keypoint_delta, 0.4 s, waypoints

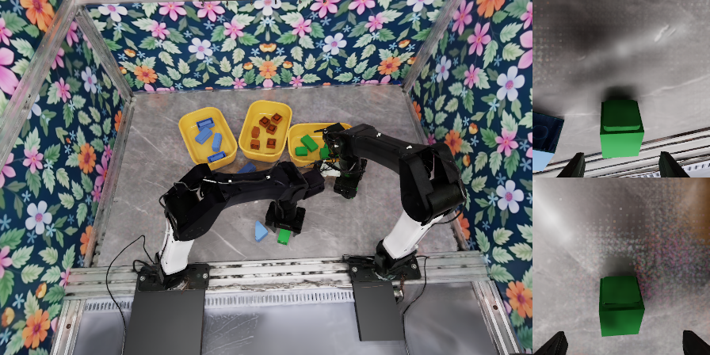R 266 841 425, 26 97 -3, 41 -8 91, 82. L 46 841 273, 1 97 -25, 96 -8 -27, 53. Camera 896, -1 88 48, 100 1 0

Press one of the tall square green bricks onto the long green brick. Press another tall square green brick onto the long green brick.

R504497497502500506497500498 L503501498499498489490498491
